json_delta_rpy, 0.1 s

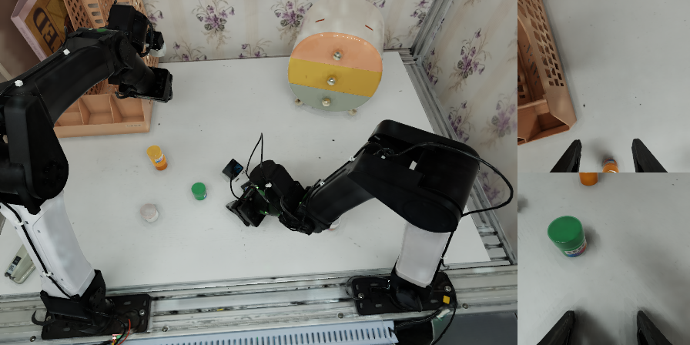R 247 20 13, 47 61 -64, 79 -61 0, 54. L 471 192 145, 44 -12 -89, -26 -96 0, 45. Camera -122 -8 718, 53 -3 -85, -7 -100 -1

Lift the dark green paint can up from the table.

{"right": {"position": {"x": -3.9, "y": -6.4, "z": 8.9}, "rotation": {"roll": -1.8, "pitch": 1.7, "yaw": -0.1}, "grip": 0.62}}
